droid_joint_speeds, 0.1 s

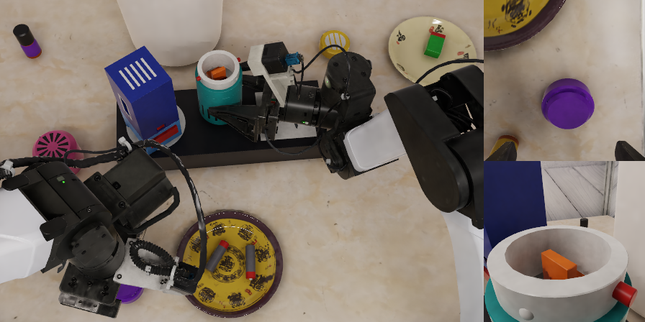R joints 22 136 62 71 -58 0, 411 11 96, 19 98 -2, 98 -19 -4, 66. L joints -46 82 49 -58 0 58, 151 150 70, 0 1 -100, -97 25 1, 71. Camera 3 -2 745, 41 -2 -91, -1 -100 2

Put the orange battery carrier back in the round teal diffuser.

[0.00, 0.12, 0.03, 0.10, 0.00, 0.04, 0.42, 0.00, 0.00, 0.00, 0.00, 0.00, 0.00, 0.23]
